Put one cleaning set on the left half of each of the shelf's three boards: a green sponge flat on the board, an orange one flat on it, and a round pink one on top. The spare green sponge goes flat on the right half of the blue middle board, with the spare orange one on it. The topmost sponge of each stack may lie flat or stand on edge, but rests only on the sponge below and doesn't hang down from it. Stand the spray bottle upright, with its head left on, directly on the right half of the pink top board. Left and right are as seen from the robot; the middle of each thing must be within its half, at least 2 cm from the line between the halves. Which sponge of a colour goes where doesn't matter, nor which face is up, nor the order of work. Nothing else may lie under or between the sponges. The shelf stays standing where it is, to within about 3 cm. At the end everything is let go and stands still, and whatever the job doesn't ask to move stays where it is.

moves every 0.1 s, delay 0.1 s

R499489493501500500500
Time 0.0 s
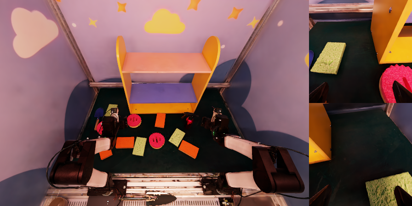C551 R600683359519557580597499477097 L439682363500543590600502499098

R498479486503500499500
R491477475507501499500
R486480467510503498500
R481491462509504498500
R479496466509506498500
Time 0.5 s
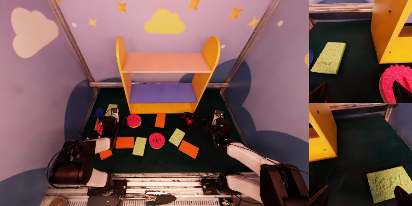C551 R595678351519552583598499479097 L439682363500543590600502499098

R478495471511509498500
R481494477511510498500
R481493481512512499500
R480490484514514499500
R484489488514514500500
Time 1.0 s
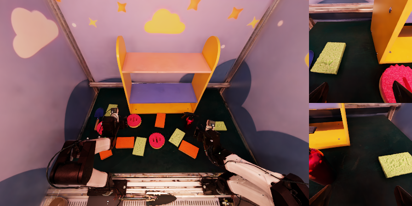C551 R581680339520545587598496479097 L439682363500543590600502499098

R484493490514515500500
R482494491515516500500
R478493493515515500500
R472489499517515501500
R470486504519516503500
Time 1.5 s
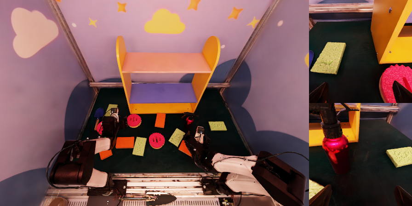C551 R569684334528536589596492473097 L439682363500543590600502499098

R475489504517515502500
R481494503515513500483
R488496503513512499483
R490498502510510497491
R492498504509508497500
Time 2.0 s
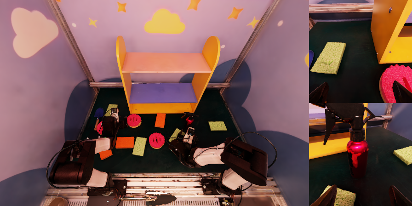C551 R556685336537524590592499462081 L439682363500543590600502499098

R496497505508507497500
R498498506507506496500
R499496505506505497500
R499493507506505498500
R501493508506504498500
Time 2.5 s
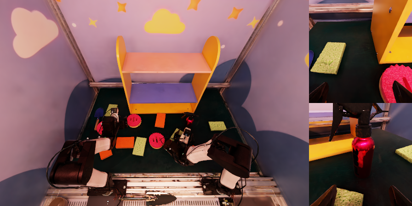C551 R554687338541520589591500458081 L439682363500543590600502499098

R502494507505504497500
R505495508504504497500
R508496507503504496500
R508496505502504496500
R508498502501503496500
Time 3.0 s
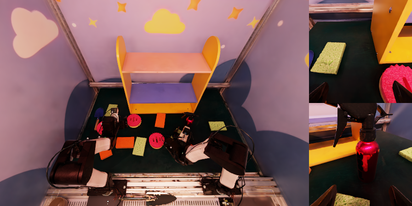C551 R552686341541517589590503457081 L439682363500543590600502499098

R507498501501503496500
R507499500501503496500
R507500499501503496500
R508500499500503495500
R507500499500503496500
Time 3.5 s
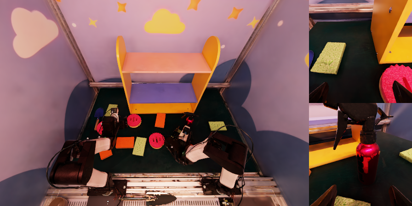C551 R553686342542516589590503457081 L439682363500543590600502499098

R505499499500502497500
R503499499
R502500499
hold
hold
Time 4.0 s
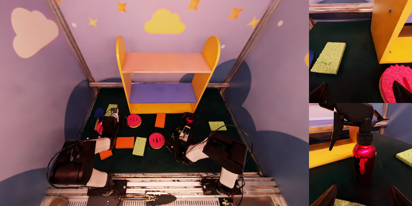C551 R554686342544515589589500455081 L439682363500543590600502499098

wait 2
R503501506
R507502512
R510502521
R507502526501498503500
R499498522502496505500
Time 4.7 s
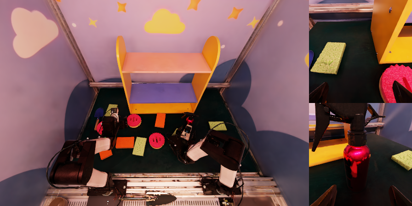C551 R560687344549514586587495452081 L439682363500543590600502499098

R495497521503495505500
R494496520503494505500
R496498520502495505500
R495497519502494505500
R492496517503494506500
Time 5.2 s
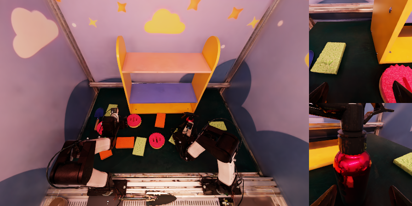C551 R564689350550514586587494450081 L439682363500543590600502499098

R491496516503494506500
R491496516503494505500
R491495517503495505500
R491495517503495506500
R489494515504495506500
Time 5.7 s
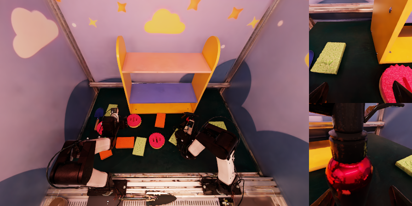C551 R565689354549515586587494451081 L439682363500543590600502499098

R488494512504495506500
R487494510504495505500
R488494509504495505500
R488494509504495506500
R488494509503495506500
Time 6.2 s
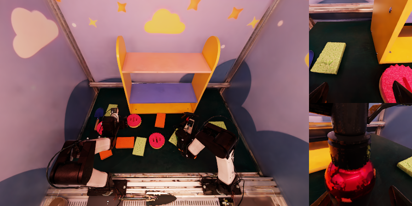C551 R565689355549515586587494451081 L439682363500543590600502499098

R490494507503496505500
R493496505502497504500
R497497502502498502500
R498497501
R500498500
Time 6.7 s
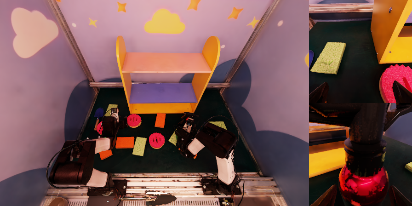C551 R563688357544515588589499455081 L439682363500543590600502499098

hold
hold
hold
hold
hold
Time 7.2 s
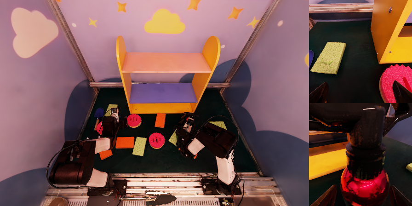C551 R562688357544514589590501455081 L439682363500543590600502499098

R501501499
hold
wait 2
R501501499499501500460
R501501499499501500460
R501501499499501500460
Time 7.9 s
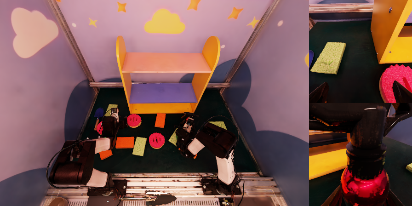C551 R562688357544514589590500455055 L439682363500543590600502499098

R501501499499500500460
R501501499499500500460
R500501500499500500460
R500492500
R500484500
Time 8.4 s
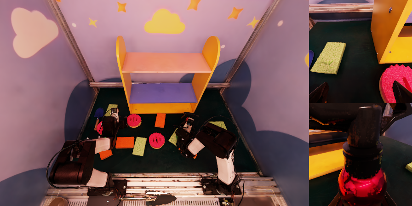C551 R563688357544514588589500455048 L439682363500543590600502499098

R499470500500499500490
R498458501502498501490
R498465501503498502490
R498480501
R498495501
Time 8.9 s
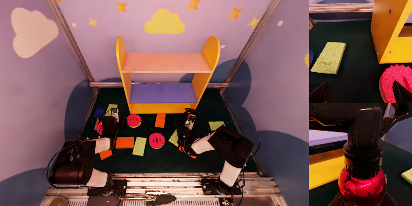C551 R563677357544514589589501455045 L439682363500543590600502499098

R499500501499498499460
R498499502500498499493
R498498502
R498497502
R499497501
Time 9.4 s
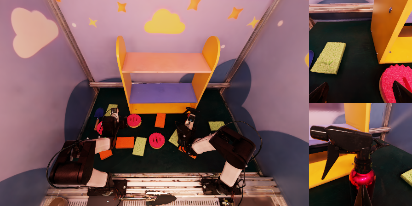C551 R562677357543515589590499456000 L439682363500543590600502499098

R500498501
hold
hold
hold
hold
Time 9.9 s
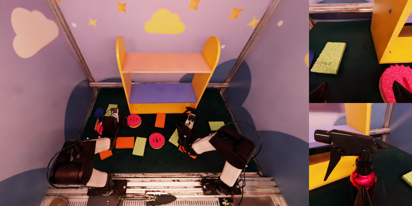C551 R562676357543514589590500457000 L439682363500543590600502499098

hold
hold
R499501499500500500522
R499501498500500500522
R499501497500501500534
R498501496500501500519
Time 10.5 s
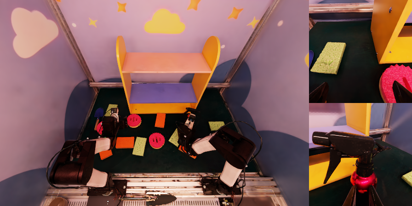C551 R562676357543514589590500457026 L439682363500543590600502499098

R497502496500500500540
R498503495500499500540
R498508495500496500525
R497511496500493500506
R495509498500493501500
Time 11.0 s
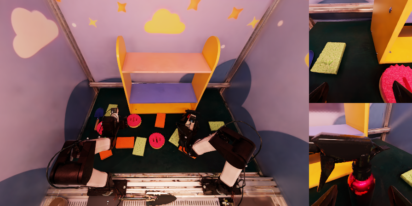C551 R563678356542514590591499458080 L439682363500543590600502499098

R494508501501493501500
R493505502502493501500
R495508502501493501500
R496507502501495501500
R497505503501495501500
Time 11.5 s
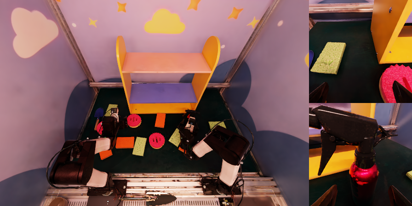C551 R562682355534515593594499465080 L439682363500543590600502499098

R497505503501496501500
R498504502501497501500
R498502502
R498500502
R498500501
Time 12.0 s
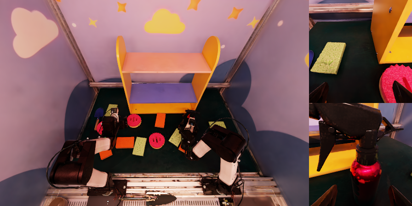C551 R562684356531515594595500469080 L439682363500543590600502499098

hold
hold
hold
hold
hold
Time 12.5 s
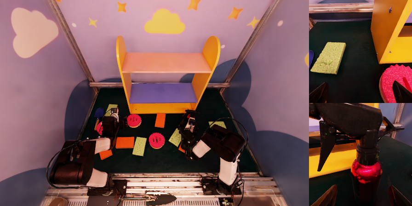C551 R561684356530515594595501469080 L439682363500543590600502499098

hold
R503500506
R505500511
R507500514
R504498515
R500496512
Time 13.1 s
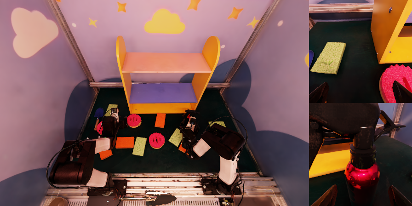C551 R564685358531515594595499468080 L439682363500543590600502499098

R499496511
R500496510
R501496511
R502496512
R501496510
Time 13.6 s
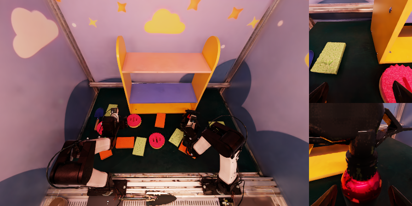C551 R565685361531516594595499469080 L439682363500543590600502499098

R499496507
R497496505
R497496504
R498496504
R498495504
R498496503
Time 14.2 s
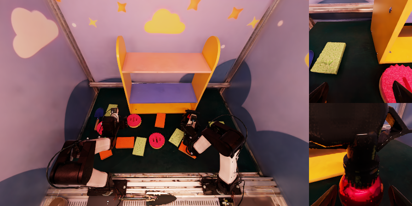C551 R566685363530516594595500469080 L439682363500543590600502499098

R499497502
hold
hold
hold
R500500500500500500460
R500499500500500500460
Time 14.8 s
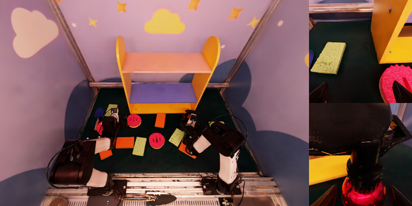C551 R565684363530515594595500469071 L439682363500543590600502499098

R500499500500500500460
R500500500500500499460
R500500500500500499460
R500500500500500500460
R500491500
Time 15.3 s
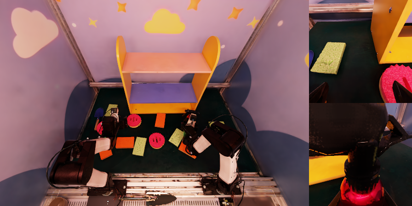C551 R565684363530515594595500470048 L439682363500543590600502499098

R500483500
R500470500500499500490
R499457500
R499466500
R499483500
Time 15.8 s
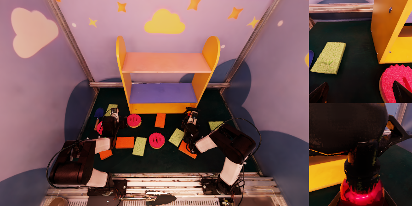C551 R565675363529513595595502470048 L439682363500543590600502499098

R499499499498499498490
R500504499497499498490
hold
hold
hold
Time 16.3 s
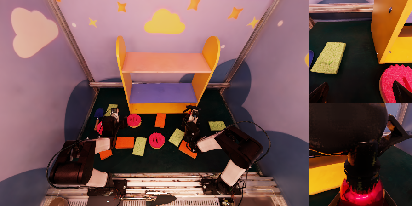C551 R565674363529514595596500471048 L439682363500543590600502499098

R501498499
R501497499
R501497499
R500496499
R501497499
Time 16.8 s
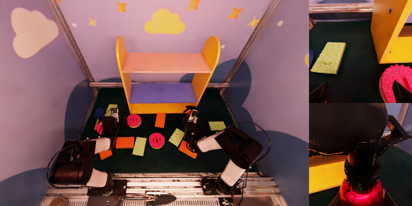C551 R565674363529515595596500471048 L439682363500543590600502499098

hold
hold
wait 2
R499488499500499500490
R498475499500498500490
R496454499501495500490
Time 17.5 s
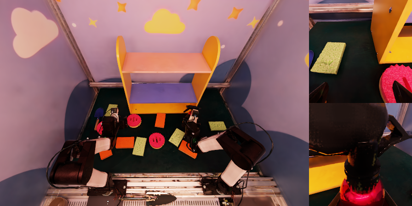C551 R565672363528515595596500471048 L439682363500543590600502499098

R494441500500494499490
R491435502499492498490
R488433503498491497490
R488438503495491496490
R488442503494490494490
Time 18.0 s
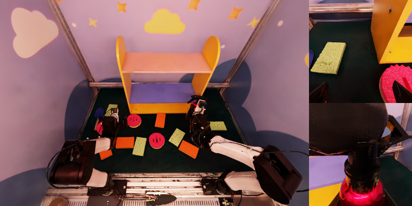C551 R564643362521509597597506478048 L439682363500543590600502499098

R488443503494490494490
R488442503494490494490
R488440503494489495490
R488437504495489496490
R489436505496489496490
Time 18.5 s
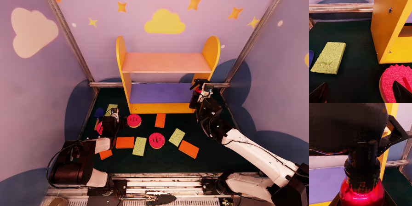C551 R560616364511510599599504489048 L439682363500543590600502499098

R488436506496488496490
R486440512496487496490
R484446518495486495490
R482457526494486494490
R481463531494485495490
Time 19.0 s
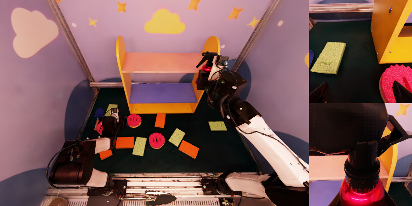C551 R559584367499507600600504501048 L439682363500543590600502499098

R481478537495485495490
R482490541495485496490
R483498541495486496490
R484505543496487497490
R486508540497488498490
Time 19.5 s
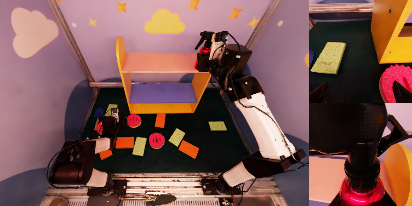C551 R556574382486511598599501514048 L439682363500543590600502499098

R488509535498489499490
R489506529499491499490
R489505522500492499490
R490505516501494500490
R492505513502495500490
